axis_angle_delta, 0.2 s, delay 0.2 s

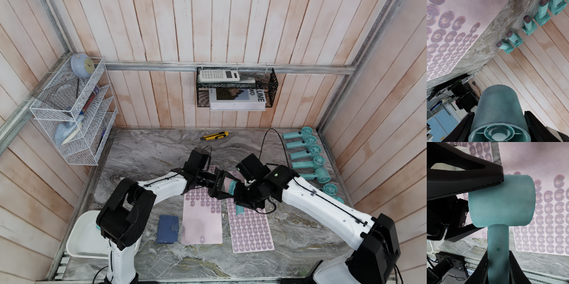R 248 -69 163, 17 31 -94, -13 -93 -33, 22. L 313 -62 144, -13 -93 -34, 72 -32 61, 56. Camera -93 48 896, 64 -3 -76, -2 -100 3

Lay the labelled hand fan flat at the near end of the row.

right position: 0.0 -0.1 0.0; rotation: -0.62 -0.04 0.78 0.4; gripper: 0.0
left position: 0.2 0.7 0.5; rotation: -0.04 -0.37 0.93 1.1; gripper: 8.0
